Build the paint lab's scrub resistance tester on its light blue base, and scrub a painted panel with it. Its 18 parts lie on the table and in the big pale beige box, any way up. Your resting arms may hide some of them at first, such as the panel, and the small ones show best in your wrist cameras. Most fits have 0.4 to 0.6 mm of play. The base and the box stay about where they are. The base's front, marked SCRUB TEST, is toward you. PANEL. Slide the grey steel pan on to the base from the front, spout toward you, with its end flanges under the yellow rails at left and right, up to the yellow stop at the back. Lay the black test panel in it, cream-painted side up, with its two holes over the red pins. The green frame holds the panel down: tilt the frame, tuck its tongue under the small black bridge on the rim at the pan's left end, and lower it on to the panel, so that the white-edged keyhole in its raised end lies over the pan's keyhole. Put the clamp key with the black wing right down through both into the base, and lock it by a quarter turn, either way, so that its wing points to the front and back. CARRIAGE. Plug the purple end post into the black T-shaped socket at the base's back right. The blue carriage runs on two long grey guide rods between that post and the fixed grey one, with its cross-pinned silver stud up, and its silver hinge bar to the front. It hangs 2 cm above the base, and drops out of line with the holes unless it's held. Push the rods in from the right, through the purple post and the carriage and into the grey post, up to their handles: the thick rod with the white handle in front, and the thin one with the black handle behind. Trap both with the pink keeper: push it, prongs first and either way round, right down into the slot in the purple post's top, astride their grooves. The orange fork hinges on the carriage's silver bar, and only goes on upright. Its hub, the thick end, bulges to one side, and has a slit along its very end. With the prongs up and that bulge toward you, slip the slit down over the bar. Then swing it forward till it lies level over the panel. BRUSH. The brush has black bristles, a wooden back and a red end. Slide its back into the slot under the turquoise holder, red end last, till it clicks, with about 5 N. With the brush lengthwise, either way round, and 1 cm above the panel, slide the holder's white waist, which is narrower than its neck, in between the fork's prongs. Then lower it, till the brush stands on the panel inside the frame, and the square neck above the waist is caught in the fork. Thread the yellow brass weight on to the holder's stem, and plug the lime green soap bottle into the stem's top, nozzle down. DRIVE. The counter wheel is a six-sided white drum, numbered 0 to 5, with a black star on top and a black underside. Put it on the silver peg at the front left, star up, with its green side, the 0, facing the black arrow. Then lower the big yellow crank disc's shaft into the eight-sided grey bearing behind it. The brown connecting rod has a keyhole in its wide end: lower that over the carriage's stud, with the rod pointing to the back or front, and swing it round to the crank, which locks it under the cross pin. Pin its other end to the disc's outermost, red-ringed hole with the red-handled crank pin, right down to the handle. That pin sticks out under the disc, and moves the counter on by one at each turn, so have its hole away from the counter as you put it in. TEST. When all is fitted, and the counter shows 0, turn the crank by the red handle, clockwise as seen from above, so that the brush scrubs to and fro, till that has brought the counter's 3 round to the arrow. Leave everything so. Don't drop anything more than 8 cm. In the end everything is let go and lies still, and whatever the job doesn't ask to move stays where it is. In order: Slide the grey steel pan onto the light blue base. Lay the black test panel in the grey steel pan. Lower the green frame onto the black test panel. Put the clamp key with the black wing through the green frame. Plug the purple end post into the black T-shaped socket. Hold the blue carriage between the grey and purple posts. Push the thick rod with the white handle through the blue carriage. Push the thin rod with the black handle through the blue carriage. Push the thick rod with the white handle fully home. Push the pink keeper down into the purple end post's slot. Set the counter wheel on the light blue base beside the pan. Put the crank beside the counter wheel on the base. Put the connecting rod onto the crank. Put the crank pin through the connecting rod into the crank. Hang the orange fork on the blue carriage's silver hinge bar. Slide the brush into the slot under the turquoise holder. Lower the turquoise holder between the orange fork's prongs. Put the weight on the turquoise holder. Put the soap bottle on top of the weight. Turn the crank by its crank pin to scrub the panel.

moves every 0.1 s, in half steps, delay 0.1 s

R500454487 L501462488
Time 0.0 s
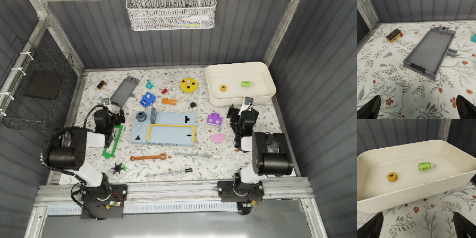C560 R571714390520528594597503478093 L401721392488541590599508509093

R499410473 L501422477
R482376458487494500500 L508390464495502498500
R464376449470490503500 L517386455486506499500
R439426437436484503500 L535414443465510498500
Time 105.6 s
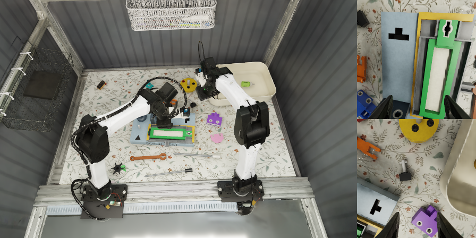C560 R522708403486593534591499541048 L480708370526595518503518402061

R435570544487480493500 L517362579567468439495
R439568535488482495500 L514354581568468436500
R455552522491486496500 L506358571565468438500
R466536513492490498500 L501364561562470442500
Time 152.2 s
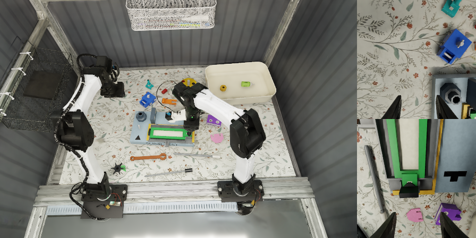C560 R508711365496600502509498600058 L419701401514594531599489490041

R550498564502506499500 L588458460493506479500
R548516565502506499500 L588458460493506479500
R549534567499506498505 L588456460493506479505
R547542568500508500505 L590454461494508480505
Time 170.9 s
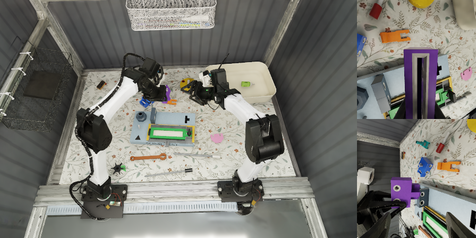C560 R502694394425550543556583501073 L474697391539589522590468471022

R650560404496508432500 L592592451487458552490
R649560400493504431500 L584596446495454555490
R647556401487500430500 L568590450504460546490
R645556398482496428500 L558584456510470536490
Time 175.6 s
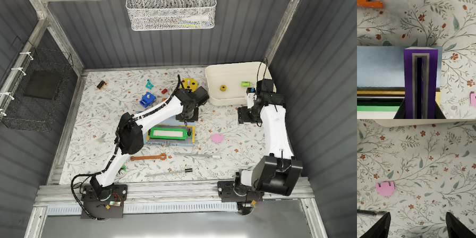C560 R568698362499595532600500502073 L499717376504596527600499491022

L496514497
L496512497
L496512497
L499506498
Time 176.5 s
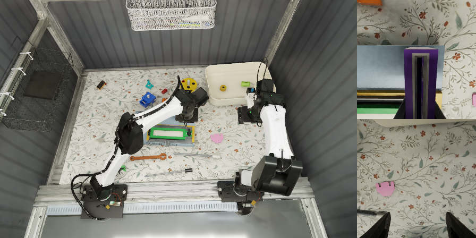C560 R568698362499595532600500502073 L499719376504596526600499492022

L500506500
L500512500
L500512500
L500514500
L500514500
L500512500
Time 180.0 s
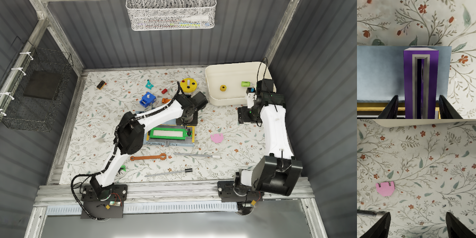C560 R568698362499595532600500502073 L499726376505596527600497492048

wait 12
L500486500
L498476496
L493444488497504504500
L489416479496506505500
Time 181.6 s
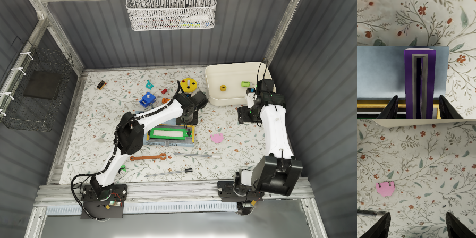C560 R568698362499595532600500502073 L500724376505596527600497492049

L470398503496518505500
L446404526494528506500
L429440540492540506513
L425470547492546506513
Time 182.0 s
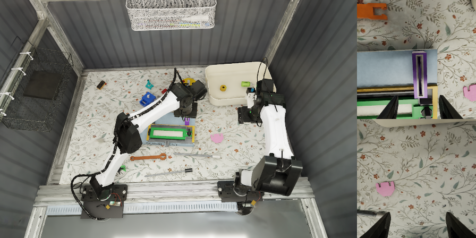C560 R568698362499595532600500502073 L497708380508596528599496486052

L420500545490546507513
L423508543491546505506
L429508545493544504515
L437502547497544499512
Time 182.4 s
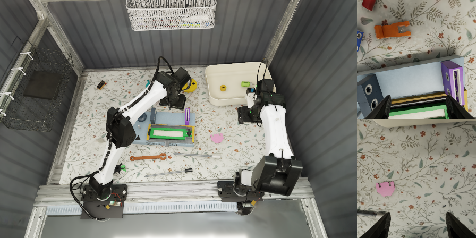C560 R568698362499595532600500502073 L482708390507597522596500471069

L439502551499546498514
L440504553500548496508
L435506562502552495510
L433510570506554494507
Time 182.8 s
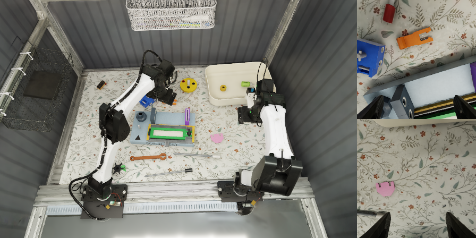C560 R568698362499595532600500502073 L468709400509598519590501456087

L426520587510550493500
L420536601512542493500
L432556586508534494500
L445568563503528496500
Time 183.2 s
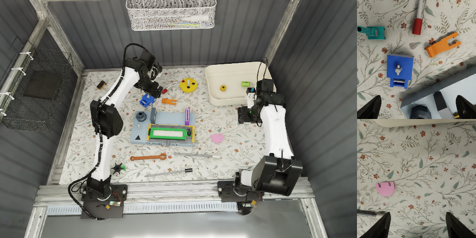C560 R568698362499595532600500502073 L452709413513597522582502443092

L475558534498524496500
L495550521497518495500
L513538511499516494500
L518526508501512493500
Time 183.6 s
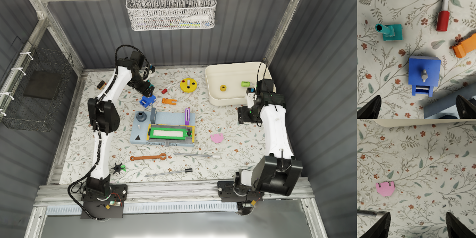C560 R568698362499595532600500502073 L443715419514597521578502438092

L521522505499510494500
L519524501497508495500
L518524500497508495500
L518524500497508495500
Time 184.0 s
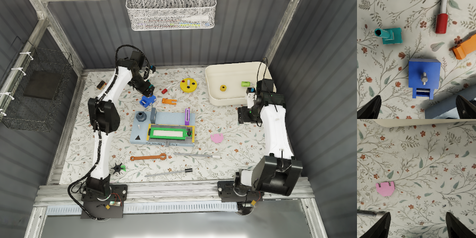C560 R568698362499595532600500502073 L444715420515596522577503437092

L515524499497506495500
L511522499496504497500
L506516499
L503506501
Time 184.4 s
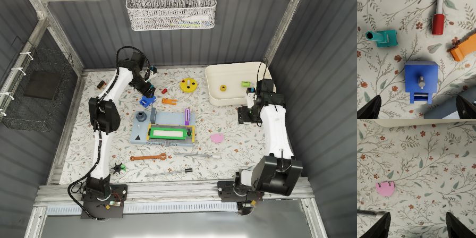C560 R568698362499595532600500502073 L445718420517596520576500435092

hold
L498492501
L498492501
L498492501
L500492500
L500492500
L500494500
L498492501
L498492501
L498494501
L500492500
L500494500
L500494500
L498494501
L498494501
L503516501
L507534501
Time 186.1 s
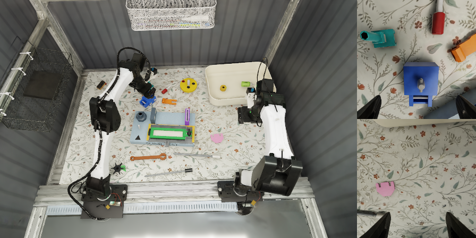C560 R568698362499595532600500502073 L445719420517596520576500435092

L507546501
L508542502
L509532509
L507528510
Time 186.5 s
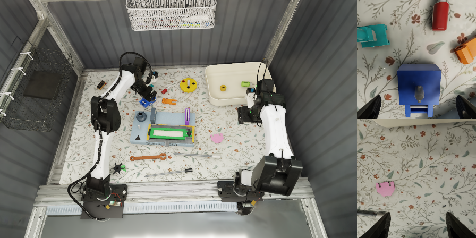C560 R568698362499595532600500502073 L446726419517597518575499434092

L504526507
L503526505
L502528504
L503522501
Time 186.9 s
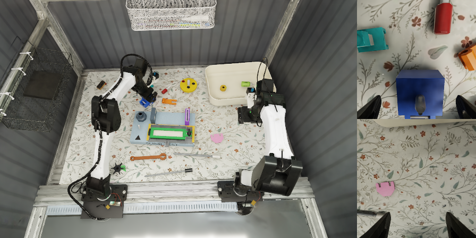C560 R568698362499595532600500502073 L446728421518596520575500434092

L502526499
L501532497
L501530497
L501526497
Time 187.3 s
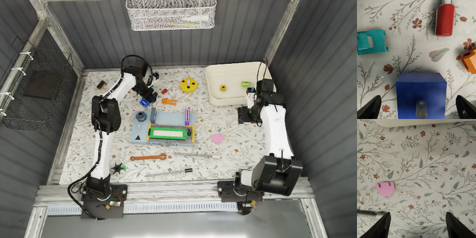C560 R568698362499595532600500502073 L447730421518596521575500434092

L501522497
L500522496
L499522494
L499520494
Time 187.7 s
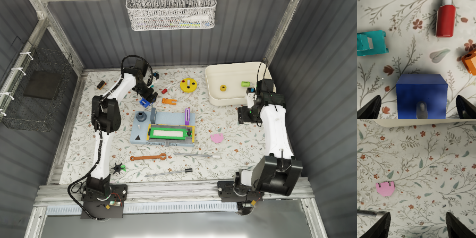C560 R568698362499595532600500502073 L447730421518596521575501434092

L500516496
L499512498497500499460
L500510500497500499460
L499510498497500499460
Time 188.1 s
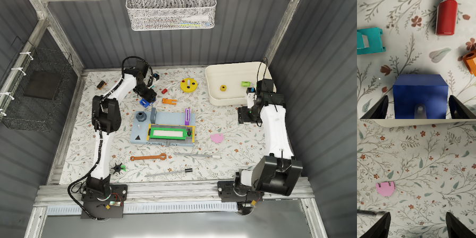C560 R568698362499595532600500502073 L447731421518596521575500434067

L499510498497500499460
L499510498497500499460
L499510498497500499460
L499510498
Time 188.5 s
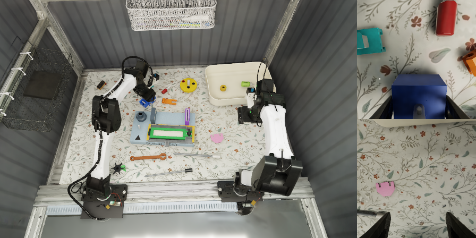C560 R568698362499595532600500502073 L447731421518596521576500434060

L499510498
L499510498
L501510497
L501510497
L501510497
L501508497
L503508496
L503508496
R490510490500484500500 L501496497
R480518479498470501500 L500484496
R463532465497446504494 L501458493
R450538454497428504494 L502432490
R440542448501412506493 L501408481498494501490
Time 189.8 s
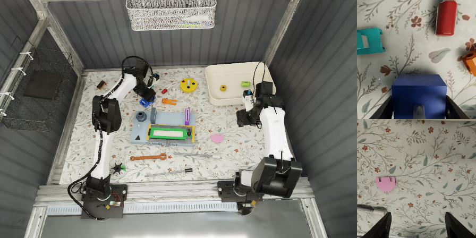C560 R566701359495595531599500516069 L447731421518596520576499434060

R435542446504404507500 L501388472498490501490
R432540448507400510490 L508360473503474501490
R430538454510398510492 L514338475508462498490
R431538451514400513493 L530334450511440499490
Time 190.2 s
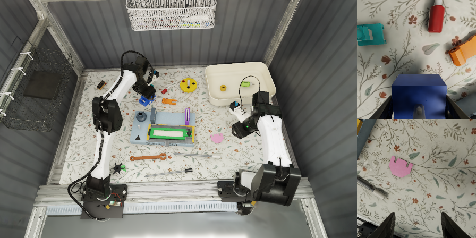C560 R558707352480595525583503555059 L448722418517597517579497439060

R430540449515404515500 L540348422511424499490
R430542445518408517494 L558364396512420496490
R429542443519408519500 L575362394520420491490
R433546438517418518500 L583392406526434489490
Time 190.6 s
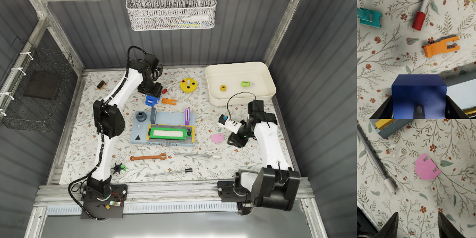C560 R549714345465592518551502586051 L459709406511598519593497464060

R437548434512426518500 L583424417527448488490
R449538443509442518500 L548478436521460493490
R459528454506456515500 L516510458515470499490
R471516468502472512500 L492508484515476499490
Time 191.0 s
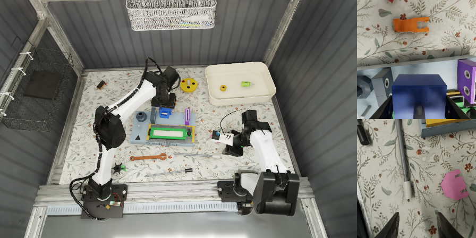C560 R541722336454589509518499598050 L474712386506598521598498483060

R476512472501480511500 L483490502518480500490
R482508475498488510500 L490462512522486495490
R484506479498492508500 L493446513522492495490
R485504481495494507500 L494434514522494495490
